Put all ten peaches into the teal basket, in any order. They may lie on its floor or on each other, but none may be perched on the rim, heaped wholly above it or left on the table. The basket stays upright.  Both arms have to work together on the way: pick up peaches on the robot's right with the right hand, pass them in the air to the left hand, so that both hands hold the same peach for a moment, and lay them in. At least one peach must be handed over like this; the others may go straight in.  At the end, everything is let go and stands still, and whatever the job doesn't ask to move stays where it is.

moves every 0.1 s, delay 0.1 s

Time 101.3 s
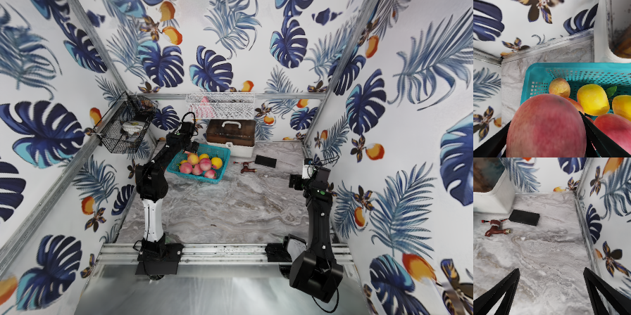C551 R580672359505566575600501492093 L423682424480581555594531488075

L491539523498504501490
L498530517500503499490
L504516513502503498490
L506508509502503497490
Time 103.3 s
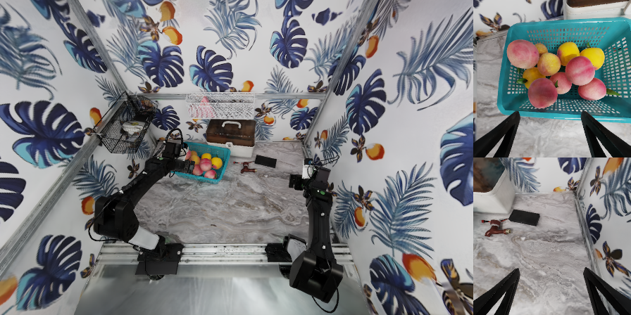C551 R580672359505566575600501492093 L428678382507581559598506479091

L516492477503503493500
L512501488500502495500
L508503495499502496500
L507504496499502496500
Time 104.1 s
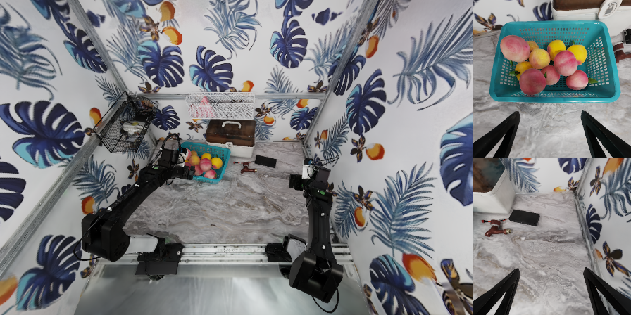C551 R580672359505566575600501492093 L432676374514579560597501477091

L503497500
L502496501
L501496500
L500498500
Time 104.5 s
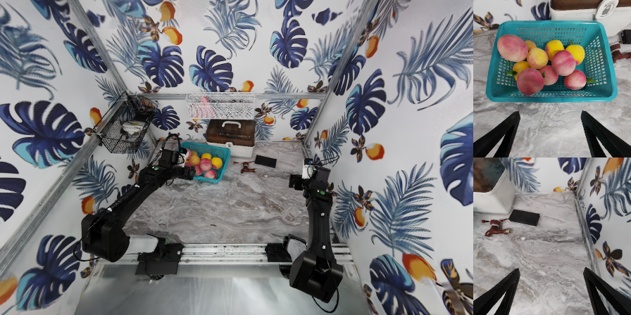C551 R580672359505566575600501492093 L433675374515578561597499476091

hold
hold
hold
hold
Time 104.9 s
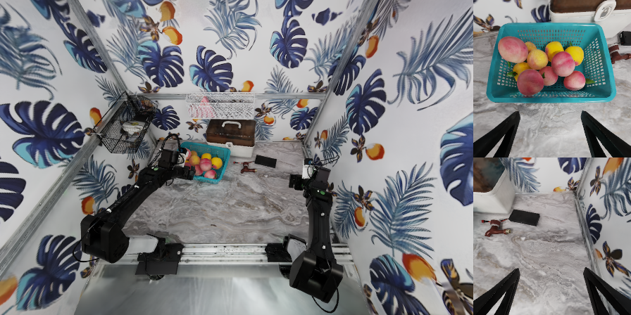C551 R580672359505566575600501492093 L433675373516578561597499476091

hold
hold
hold
hold
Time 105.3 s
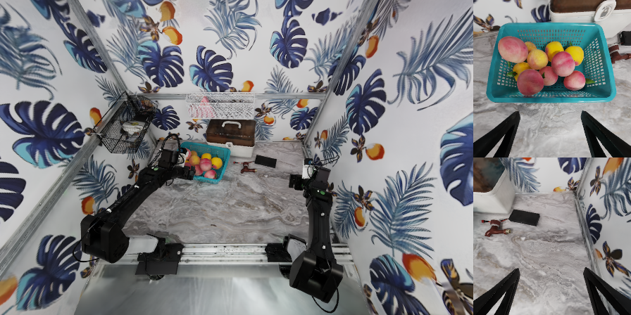C551 R580672359505566575600501492093 L433675373516578561597499476091

hold
hold
hold
hold
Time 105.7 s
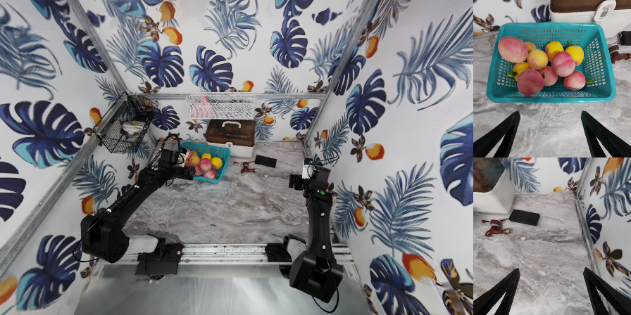C551 R580672359505566575600501492093 L433675373516578561597499476091

hold
hold
hold
hold
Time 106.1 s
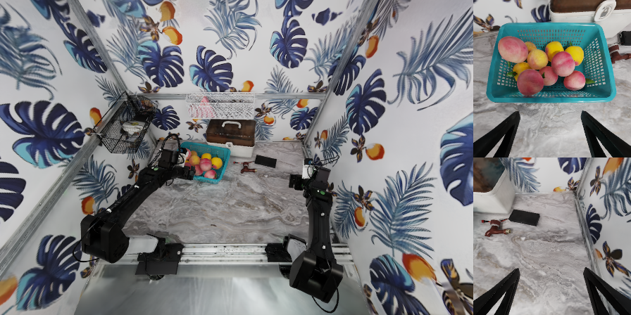C551 R580672359505566575600501492093 L433675373516578561597499476091

done
